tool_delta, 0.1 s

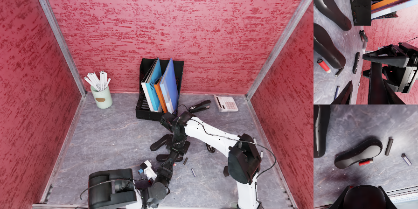R 101 805 369, -7 99 -12, 89 1 -46, 44. L 73 802 315, 44 13 89, 5 -99 12, 49. Camera 910, 1 76 65, 100 -1 0

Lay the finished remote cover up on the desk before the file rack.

R553502497499502501456 L495503474499497504500
